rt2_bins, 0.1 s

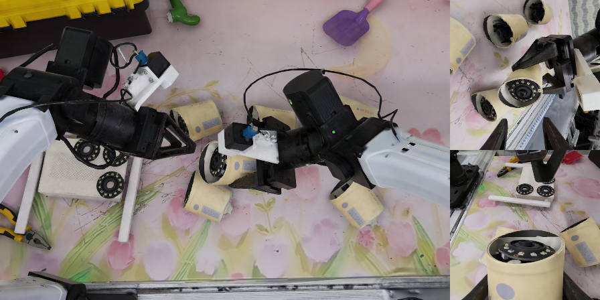R 235 44 97, -7 84 -54, 100 8 -1, 62. L 242 125 168, -4 -74 -67, -32 -63 71, 39. Camera -5 2 861, 33 8 -94, 3 -100 -7

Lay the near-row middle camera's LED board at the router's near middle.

0 128 128 128 128 129 128 196 128 128 128 128 128 128 147
